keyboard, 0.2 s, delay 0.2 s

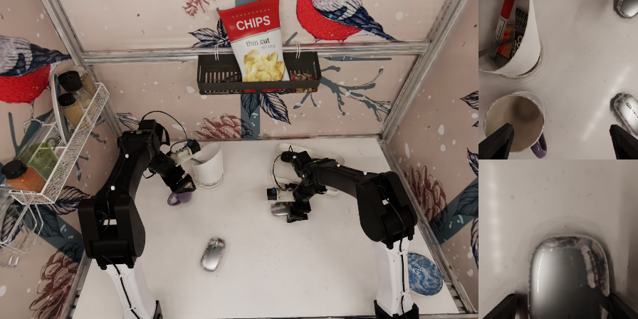R 157 856 490, -34 94 -2, -3 1 100, 75. L -185 700 515, 43 89 18, 56 -10 -82, 86. Camera 871, -2 76 65, 100 2 0

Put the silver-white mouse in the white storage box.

R> d1 r1 x26
